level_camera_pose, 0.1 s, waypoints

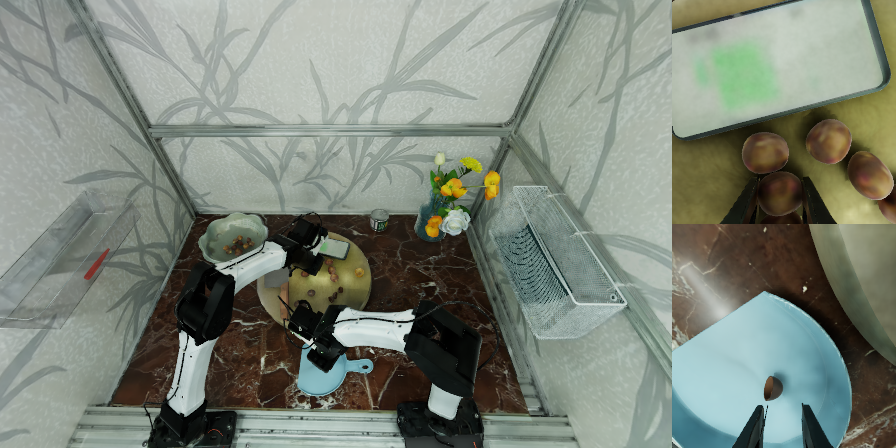R -45 847 264, -10 99 7, 56 0 83, 28. L -89 824 554, 25 89 39, 85 0 -53, 30. Camera 888, -2 75 67, 100 2 0
R489712316490599507556500583028 L478706388525589539585500447030

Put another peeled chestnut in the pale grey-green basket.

L475691388525588540585500448025
